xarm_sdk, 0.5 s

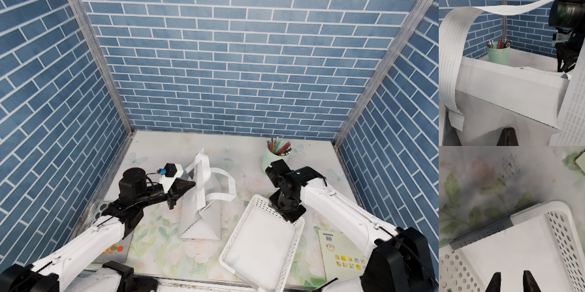R 254 -204 129, 12 -12 -98, -76 -65 -2, 21. L 281 121 225, 49 -85 -19, -87 -50 1, 0. Camera -82 6 816, 68 4 -73, 8 -100 1
right.set_servo_cartesian([254.1, -204.4, 128.9, -179.1, -10.0, -49.6])
right.set_gripper_position(197)
left.set_servo_cartesian([281.1, 121.4, 224.6, 175.8, -79.3, -55.9])
left.set_gripper_position(0)

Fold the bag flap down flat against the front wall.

right.set_servo_cartesian([253.5, -183.9, 181.7, -170.0, -4.8, -43.9])
right.set_gripper_position(188)
left.set_servo_cartesian([281.1, 121.4, 224.5, 175.7, -79.2, -55.8])
